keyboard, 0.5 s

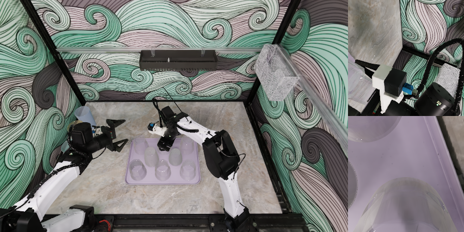R -55 805 500, -34 93 12, 35 1 94, 88. L -229 650 463, 65 31 69, 0 -91 42, 96. Camera 877, 0 76 65, 100 1 0

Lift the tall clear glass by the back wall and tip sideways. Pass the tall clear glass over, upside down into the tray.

R> d23 r43 s4 i1 e5 j1
